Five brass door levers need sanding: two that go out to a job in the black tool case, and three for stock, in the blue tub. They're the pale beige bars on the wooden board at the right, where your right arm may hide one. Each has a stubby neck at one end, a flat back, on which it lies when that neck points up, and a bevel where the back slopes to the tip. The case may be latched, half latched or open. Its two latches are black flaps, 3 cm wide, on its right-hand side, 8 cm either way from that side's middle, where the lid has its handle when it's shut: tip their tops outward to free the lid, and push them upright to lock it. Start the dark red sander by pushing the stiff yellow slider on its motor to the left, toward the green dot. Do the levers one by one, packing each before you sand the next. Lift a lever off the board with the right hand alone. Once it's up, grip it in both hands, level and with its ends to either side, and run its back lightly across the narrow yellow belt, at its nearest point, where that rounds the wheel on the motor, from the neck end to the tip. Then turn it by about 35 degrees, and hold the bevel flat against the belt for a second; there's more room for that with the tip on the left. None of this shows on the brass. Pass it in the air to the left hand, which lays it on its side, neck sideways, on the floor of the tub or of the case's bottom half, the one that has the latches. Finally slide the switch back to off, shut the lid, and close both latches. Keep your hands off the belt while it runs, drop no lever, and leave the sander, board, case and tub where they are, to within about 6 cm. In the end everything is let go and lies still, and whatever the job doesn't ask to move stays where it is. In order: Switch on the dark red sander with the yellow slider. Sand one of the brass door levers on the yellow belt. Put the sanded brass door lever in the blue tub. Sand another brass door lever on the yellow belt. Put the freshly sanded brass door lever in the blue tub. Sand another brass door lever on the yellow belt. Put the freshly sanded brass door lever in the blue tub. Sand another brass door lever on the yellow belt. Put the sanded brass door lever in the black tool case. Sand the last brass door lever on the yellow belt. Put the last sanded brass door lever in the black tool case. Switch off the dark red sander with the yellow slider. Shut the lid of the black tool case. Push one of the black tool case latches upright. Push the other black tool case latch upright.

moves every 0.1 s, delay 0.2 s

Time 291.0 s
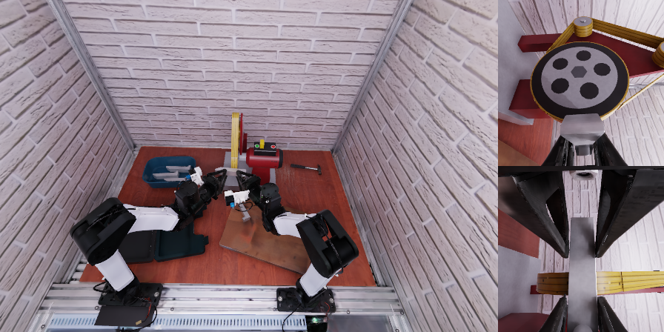C550 R498667384441505580499400505027 L488670385556502583506400499028

R502501500 L497502501
R502501500 L497502501
R502501500 L497501501
R502501500 L497502501
R502501500 L497502501
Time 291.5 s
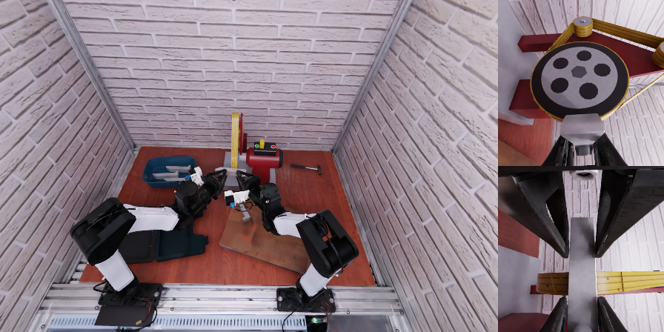C550 R498667384441505580499400505027 L488670385556502583506400499028

R502501500 L497502501
R502501500 L497502501
R502501500 L497502501
R502501500 L497502501
R502501500 L497501501
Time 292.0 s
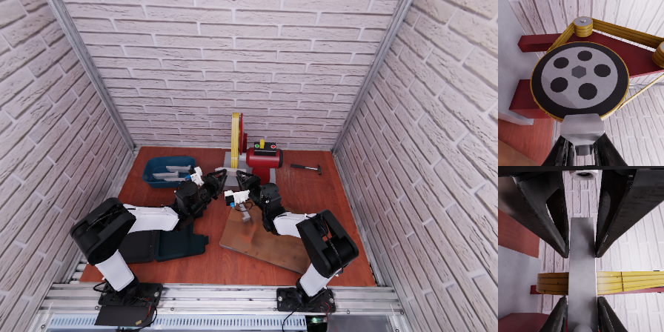C550 R498667384441505580499400505027 L488670385556502583506400499028

R502501500 L497502501
R502501500 L497502501
R502501500 L497502501
R502501500 L497502501
R502501500 L497502501
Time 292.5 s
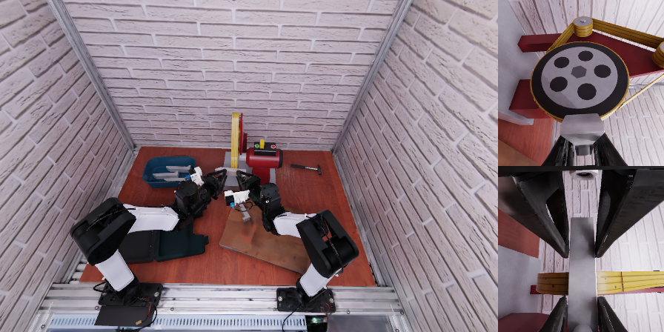C550 R498667384441505580499400505027 L488670385556502583506400499028

R502501500 L497502501
R502501500 L497502501
R502501500 L497502501
R502501500 L497502501
R504498500502503500490 L498498503502502500500
